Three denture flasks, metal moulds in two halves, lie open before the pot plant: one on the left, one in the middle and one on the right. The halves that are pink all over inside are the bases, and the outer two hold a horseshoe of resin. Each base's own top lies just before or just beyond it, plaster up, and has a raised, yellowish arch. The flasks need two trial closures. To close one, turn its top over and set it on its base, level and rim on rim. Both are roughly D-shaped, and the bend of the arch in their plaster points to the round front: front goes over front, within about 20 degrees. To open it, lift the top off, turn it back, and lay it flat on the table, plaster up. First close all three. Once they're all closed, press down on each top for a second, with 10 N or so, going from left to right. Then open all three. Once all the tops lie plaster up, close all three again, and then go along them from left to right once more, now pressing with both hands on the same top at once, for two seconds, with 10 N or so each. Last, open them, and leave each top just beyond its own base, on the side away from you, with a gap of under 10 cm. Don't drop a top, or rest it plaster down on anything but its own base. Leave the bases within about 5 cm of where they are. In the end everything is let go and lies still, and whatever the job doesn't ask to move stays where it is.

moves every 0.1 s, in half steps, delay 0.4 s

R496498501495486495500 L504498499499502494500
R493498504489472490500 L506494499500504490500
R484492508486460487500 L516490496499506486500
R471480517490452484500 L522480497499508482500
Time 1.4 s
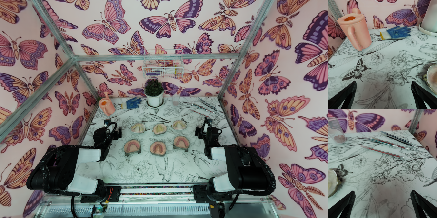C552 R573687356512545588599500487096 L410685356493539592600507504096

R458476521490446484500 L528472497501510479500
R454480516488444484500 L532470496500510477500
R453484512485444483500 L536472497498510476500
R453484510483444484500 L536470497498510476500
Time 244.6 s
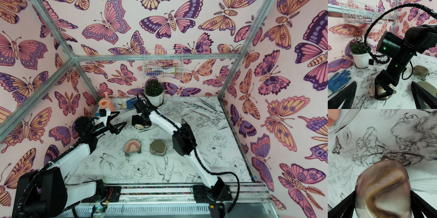C552 R455684361455587518589542518089 L441644348578504562563498422095

R507392478461520543490 L532554490520508516500
R503376481464518546490 L531552490520508516500
R504368483467518548490 L531548492522508515500
R504372483467518548490 L530548495522508515500
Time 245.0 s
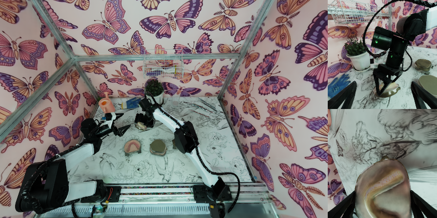C552 R459686359448585504585552495089 L445651348581505559558511419095

R505380480466518546490 L532550494520510516500
R505384478464516546490 L532546494521510517500
R505384478464516546490 L532546494521508517500
R505380480465514548490 L532544496520508516500
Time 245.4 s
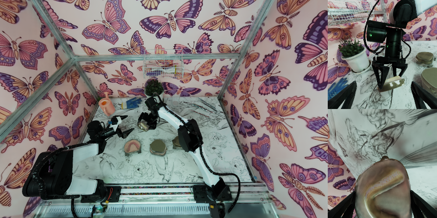C552 R463683357440579492578556471089 L449658348583505555553522418095

R505378480467514548490 L532542498520508516500
R496382484478508543490 L522530499515506511500
R496382484480506542490 L523520500515506511500
R496386484480504542490 L521514503515506511500
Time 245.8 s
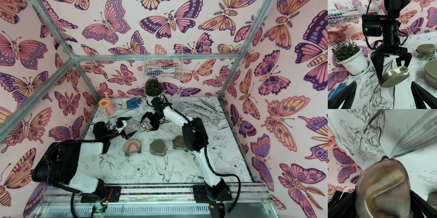C552 R468681354431570485567555449089 L454664349585506552547534418095

R499390482481504540490 L522516505513506509500
R502392483481504538490 L521516503508504508500
R500392485481504540490 L519516503506502507500
R499392486483502539490 L519512501503502505500
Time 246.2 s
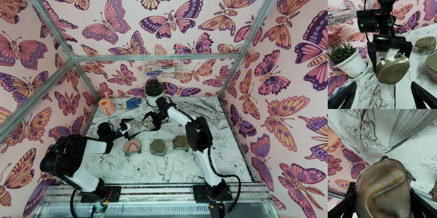C552 R470677353423560481556551435089 L457669349587507549542543420095

R497394486486500536490 L517512504
R495394487490500535490 L518514506
R495396487496498532490 L516514504
R494400485501496529490 L512512499
